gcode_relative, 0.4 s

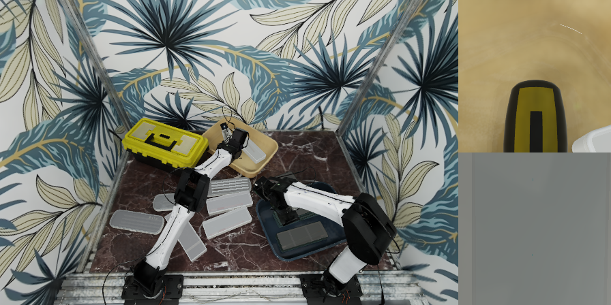R 245 -186 61, 21 -38 -90, -95 -30 -9, 67. L 627 39 45, 81 12 -58, 29 -93 22, 27. Camera -112 54 883, 63 -1 -78, -1 -100 1

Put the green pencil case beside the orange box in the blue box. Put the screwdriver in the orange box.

T1 G91 G1 X0.0 Y0.0 Z0.0 A0.0 B0.0 C0.0 S40.1
T2 G91 G1 X-0.1 Y-0.1 Z-12.8 A0.5 B1.0 C0.2 S0.9
